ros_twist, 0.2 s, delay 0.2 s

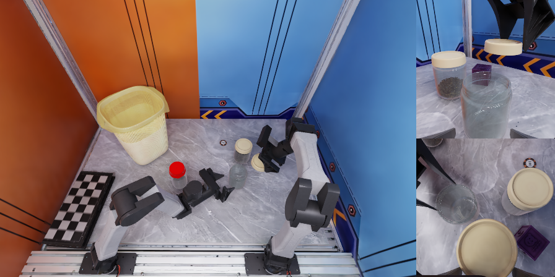R 340 -327 150, 22 46 -86, 90 -43 0, 67. L 305 -153 52, 57 -82 -5, -82 -57 1, 74. Camera -126 -67 881, 64 0 -77, 0 -100 0

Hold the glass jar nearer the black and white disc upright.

right_twist: {linear: {x: 0.000, y: 0.000, z: 0.000}, angular: {x: 0.00, y: 0.00, z: 0.00}}
right_gripper: {position: 0.057}
left_twist: {linear: {x: 0.000, y: 0.001, z: -0.002}, angular: {x: 0.02, y: 0.01, z: 0.00}}
left_gripper: {position: 0.074}
